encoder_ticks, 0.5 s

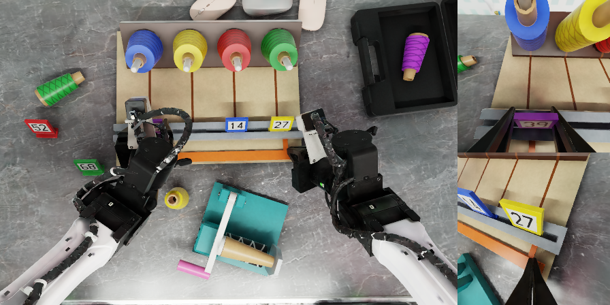R joints 15 95 43 -4 -16 3, 346 -161 33, 45 40 -80, 37 -90 -24, 0. L joints -35 104 50 7 -27 -25, 397 128 48, 76 4 -65, 5 -100 -1, 52. Camera 278 -4 719, 10 -3 -99, 0 -100 3
2220,3126,2537,2003,1871,2083,0,1651,3229,2612,2133,1743,1761,52

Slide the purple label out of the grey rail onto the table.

2220,3130,2540,1987,1874,2084,0,1775,3133,2500,2202,1850,1875,51
